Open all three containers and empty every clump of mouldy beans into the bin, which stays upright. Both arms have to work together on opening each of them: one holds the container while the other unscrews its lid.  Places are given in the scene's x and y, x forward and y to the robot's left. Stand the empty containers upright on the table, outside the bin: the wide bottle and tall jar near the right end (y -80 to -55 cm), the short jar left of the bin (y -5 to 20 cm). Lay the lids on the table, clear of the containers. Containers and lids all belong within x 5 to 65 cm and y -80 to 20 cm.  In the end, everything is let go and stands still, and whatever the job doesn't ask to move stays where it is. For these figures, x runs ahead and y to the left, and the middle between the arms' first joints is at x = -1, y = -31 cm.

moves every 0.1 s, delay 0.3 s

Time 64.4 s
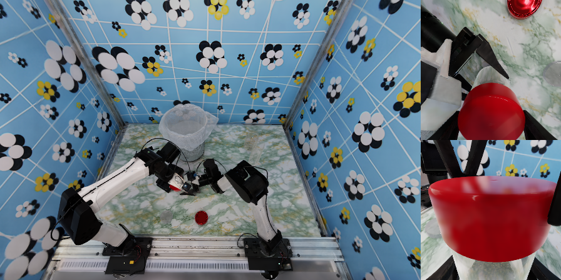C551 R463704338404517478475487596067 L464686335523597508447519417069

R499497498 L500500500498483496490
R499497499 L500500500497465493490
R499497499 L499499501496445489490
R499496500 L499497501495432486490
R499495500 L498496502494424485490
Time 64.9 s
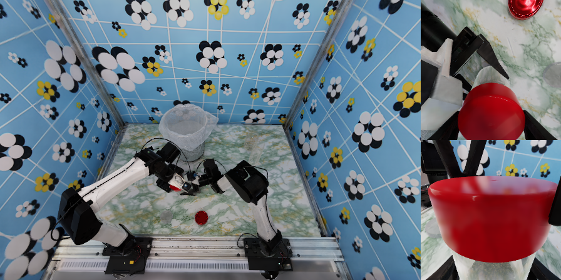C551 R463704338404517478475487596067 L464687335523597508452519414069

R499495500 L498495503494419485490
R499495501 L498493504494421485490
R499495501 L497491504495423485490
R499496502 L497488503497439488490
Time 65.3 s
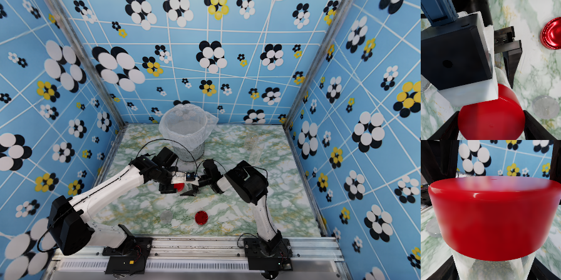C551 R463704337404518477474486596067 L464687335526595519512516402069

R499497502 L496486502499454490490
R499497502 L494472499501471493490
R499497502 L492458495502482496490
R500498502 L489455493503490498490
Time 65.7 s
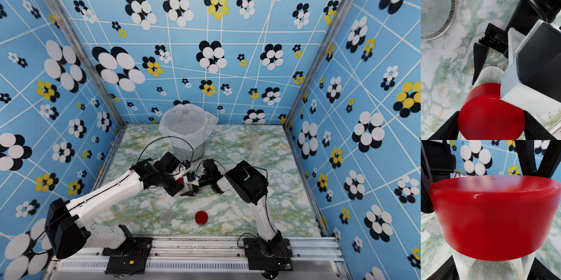C551 R463704337404517476473485595067 L463686335520594529571507429069

R500498502 L486460492503494499490
R500499502 L488475494503496500490
R500499502 L490485496503497501490
R500499502 L493490499503497501490
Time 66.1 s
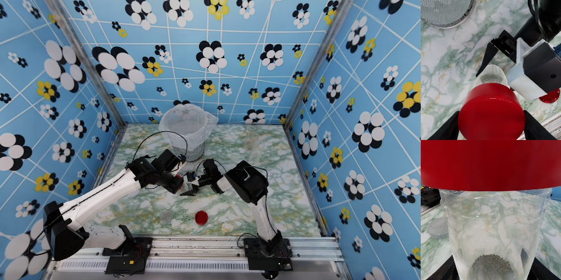C551 R463703337404516476474486595067 L462678334519593531582503443069

L495489501504497500490
L496489502504498500490
R500499502 L496489502504498499490
L496489503504498499490
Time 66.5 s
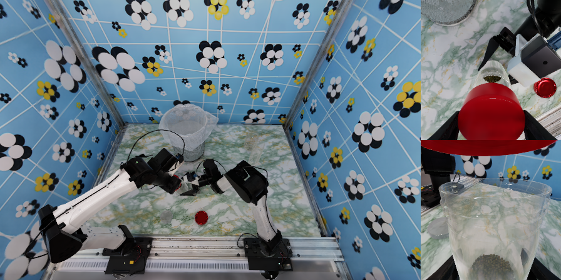C551 R463703337404516476474486595067 L461675332518594530582503443069

L497488503505498499490
L497488503505498499490
L497488502505498499490
L496488503505498499490
L496488503505498499490
L496489503504498499490
L497489503504498499490
L497489503504498499490
L497489502504498500490
L497489503504498500490
L497489503504498499490
L497489503505498499490
L498489503505498499490
L498489503505498499490
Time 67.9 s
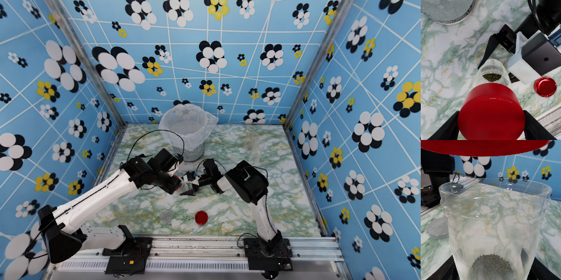C551 R463703338404516476474486596067 L460675332518594530582503443069

L497489504505498499490
L497489504505498499490
L497489503505498499490
L497489504505498499490
L476479508505493499490
L454468513505489499490
R503489501492501498490 L435469520504485500490
R506479502485502497490 L430474521503485501490
R508458504474504494490 L430493521499486504490
R508440504466505492490 L432506522496487505490
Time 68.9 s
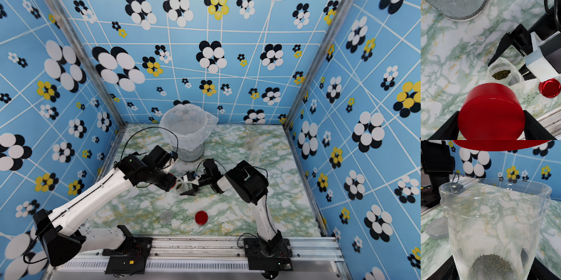C551 R463703338404516477474486596067 L452672335515593532587502451069

R507425504457506490490 L432517525494488504490
R506420504451506488490 L433526528493488503490
R506422505444508486490 L434534529493490502490
R507427506440509485490 L435539531494491501490
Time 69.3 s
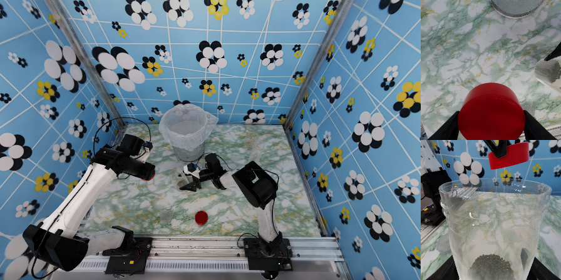C551 R464689341403515480480507598067 L428671344506594533596503472069

R507431512437510485490 L437543530496492500490
R507433519436512485490 L438544531498493500490
R507439530436514486490 L444545528500495500490
R507445536436515487490 L448544527501496500490
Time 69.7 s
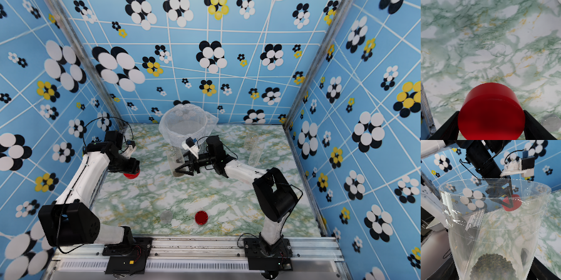C551 R465659345402512482491549587067 L405683352501598521599501490069

R505460545435515489490 L457543523502497501490
R501478554434514490490 L463541520503498501490
R498496558432513490490 L477536515504500502490
R498503557432513492490 L488532511504501502490
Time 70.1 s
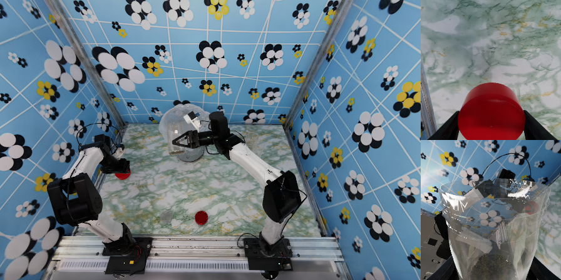C551 R467631356401511490504586551067 L387700358502599516600498500069

R499503545433512493490 L495524508503501502490
R500501535435511495490 L496518507503501502490
R500501524441509496490 L496511507503501502490
R499505517446508496490 L497507504
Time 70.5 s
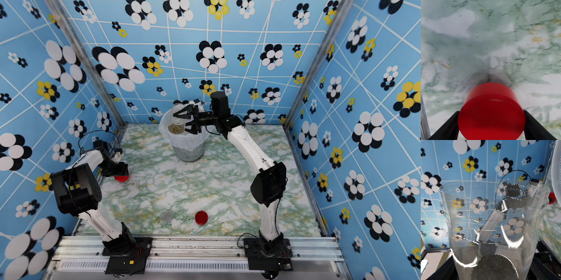C551 R467622375401511498511599495067 L380712361502599516600498502069

R499512511460505496490 L497504503
R498517507473503496490 L498503502
R498519505484502497490 L498503502
R498517505490501497490 L498503502
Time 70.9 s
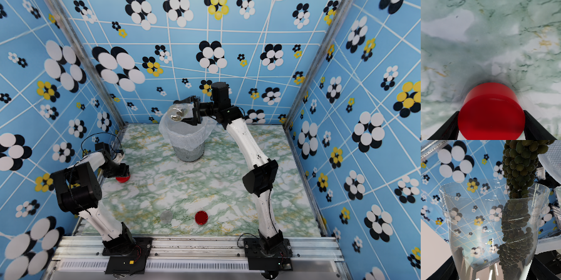C551 R468617382401511501509584447067 L380715362501598518600498502069

R498516506494501498490 L498503502
R498511504497500498490 L498503502
R498511504 L498503502
R498511504 L498503502
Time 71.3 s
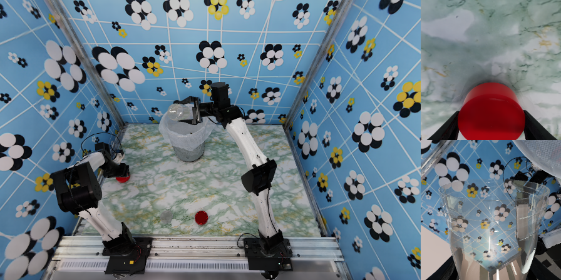C551 R468618383401513501509574434067 L380715362501598518600498502069

R498513505 L498503502
R498513506 L498503502
R498513506 L498503502
R498513506 L498503502
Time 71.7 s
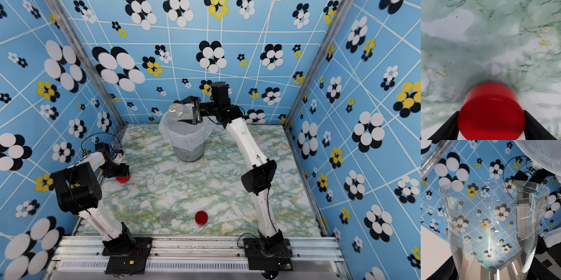C551 R468618382401513501509574433067 L380715362501598518600498502069

R497514505 L498503502
R497514505 L498503502
R497514505 L498503502
R497514505 L498503502
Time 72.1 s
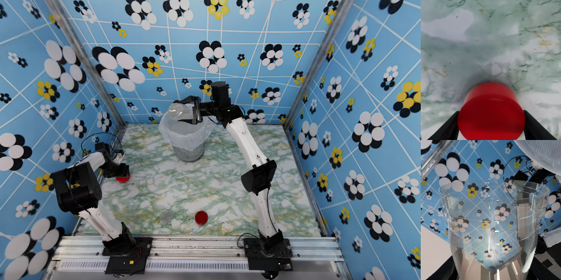C551 R468618382401513501509574433067 L380715362501598518600498501069

R497514505 L498503502
R497513505 L498503502
R498512504 L498503502
R498509503 L498503502
R499506502 L498503502
R499506502 L498503502
R499506502 L498503502
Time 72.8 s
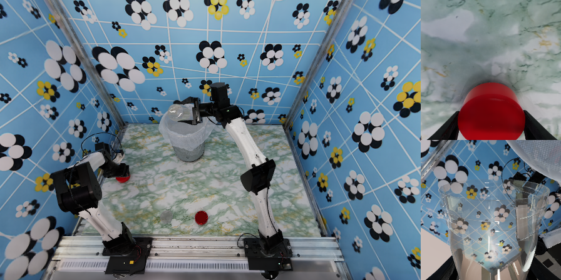C551 R468620383401514501510573432067 L380715362501598518600498501069

R499506502 L498503502
R499505502 L498503502
R499505502 L498503502
R499504501 L498503502
R499502501 L498503502
L498503502
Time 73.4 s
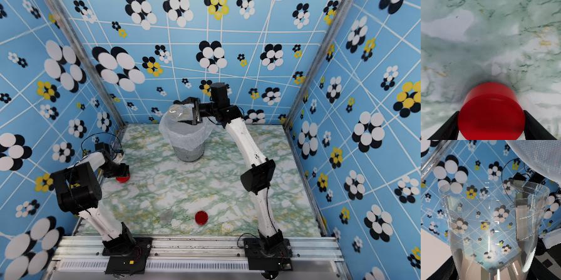C551 R467620383401514501510573432067 L380715362501598518600498501069

L498503502
R488498489512498500490 L498502502500500501525
R476495479524496500490 L498502502500500501525
R462497468536493501490 L498498501500500501519
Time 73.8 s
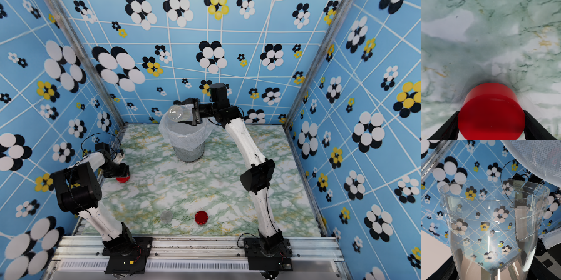C551 R467621384401515501510572432067 L380715362501598518600498501069

R452490456546489503490 L499493499
R448488449555487506490 L499482498
R449489451560487508490 L499471498
R450499454562488510490 L499459499
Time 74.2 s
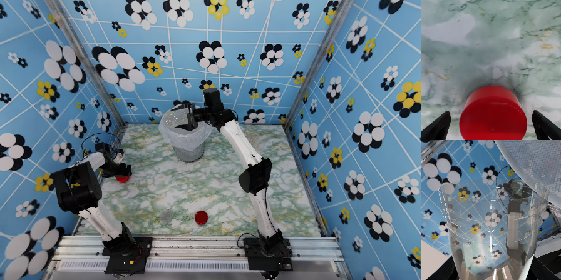C551 R460628380402518498516581444067 L379716363501598519600499501092

R449507457563489512490 L498450500
R450518458563490513490 L499453498
R451522460563490515490 L500460496
R455525463563491518490 L501473493
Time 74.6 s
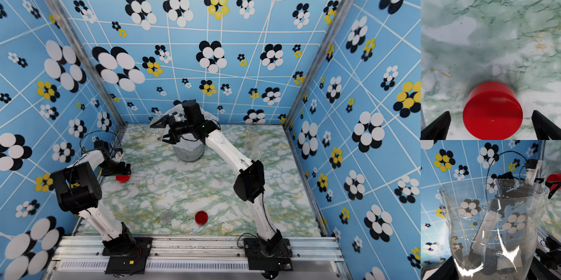C551 R441636365402519490520598491067 L379712363501598518600498501092

R457528466563491520490 L501482493
R460542470560492520490 L501484495
R461554472557493519490 L500484497
R466564474554495518490 L499483498
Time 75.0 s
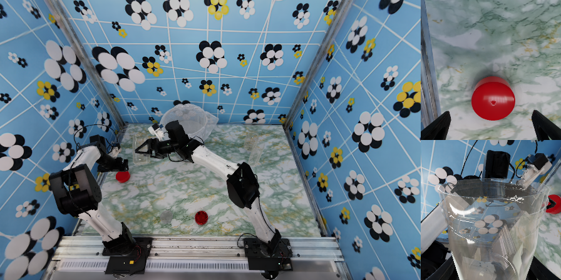C551 R425652351403519486511589544067 L379704364501598518600499501092

R470566473552496518490 L499483499
R476560474548497519490 L499483499
R480554475546497519490 L499483500
R485547479539498517490 L499483500
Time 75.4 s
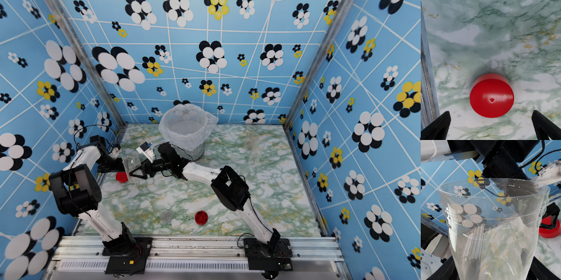C551 R414674342403515483495557582067 L379704363502599517600498501092

R489543482533499514490 L499483500
R494534488523499511490 L499483500
R497528492515500509490 L499483500
R498519495509500507490 L498485500
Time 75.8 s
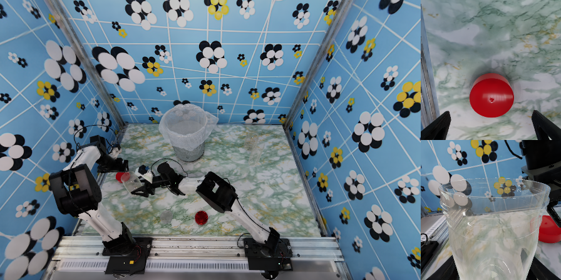C551 R408698335402511483485520597067 L380704363502599517600498501092

R498512496505500506490 L499489500
R497511496502500503490 L499496499
R498512496 L499500498
R498511495499500499526
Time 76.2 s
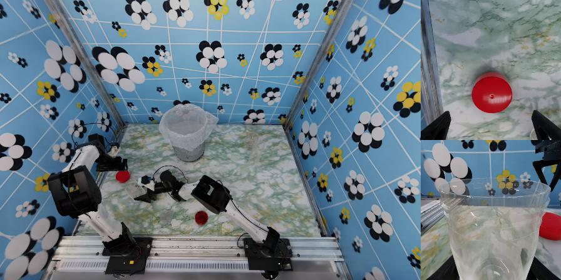C551 R408708333402506483484504599067 L379701363501598519600499501092

R499511495498500498526
R501508496498500497520
R503503496498500497500
R516497498499500494500
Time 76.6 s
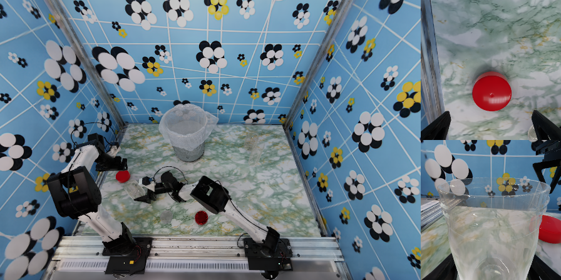C551 R408708333401503483484501599082 L379700363501598519600499501092

R527492500500500492500
R542473504501500490500
R552460511502500489500
R539461509502499493500
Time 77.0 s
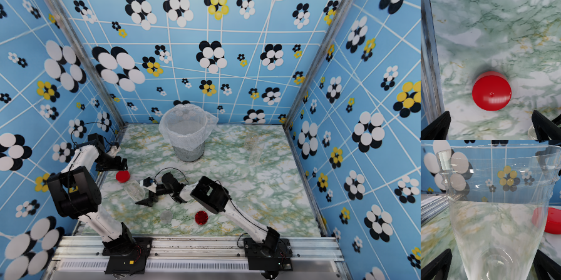C551 R410712332402508483484502599092 L380700363501598519600499501092

R520470503502498498500
R505488494500497499500
R502504487498496497500
R502503487498497497500
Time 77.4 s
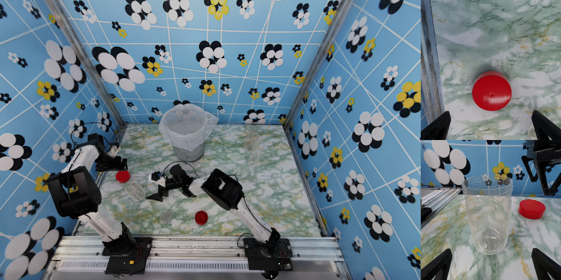C551 R424703338402517487487501599092 L379700363501598519600499501092

R501501487498497498500
R501500488498497499500
R500498488498497499500
R500497488498497500500
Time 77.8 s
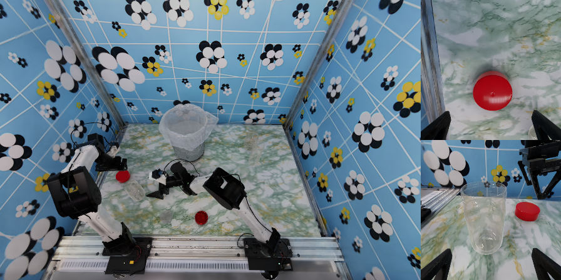C551 R424702338403518487487501599092 L379700363500598518600499501092

R500497488498497500500
R500497488498497500500
R500497488498497500500
R500497488498497500500
R500496490499497500500
R500494494
R500493498
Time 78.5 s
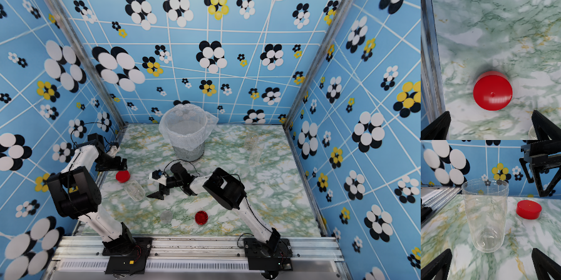C551 R425703337403519487487502599092 L379700363500598519600499501092

R500492500
R500493500
R500493500
R500493500
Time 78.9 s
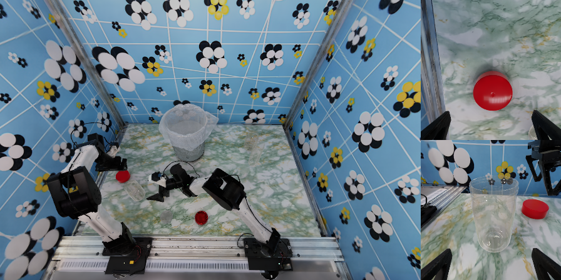C551 R424704335403520484484502599092 L379700363500598519600499501092

R500493500
R500493501
R500493501
R500494500
R500496500
R501497501
R500497500
R500497500
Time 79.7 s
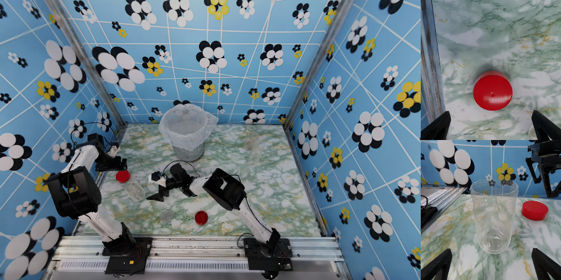C551 R424703335403519484484502599092 L379700363500598519600499501092

R500497501
R500497501
R500497501
R500497501
R500497501
R500497501
R500497500
R500498501
hold
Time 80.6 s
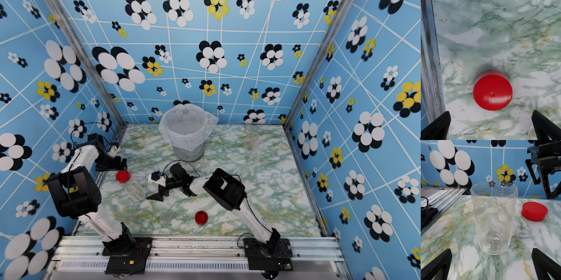C551 R424702335403519484484502599092 L379700363500598519600499501092

done
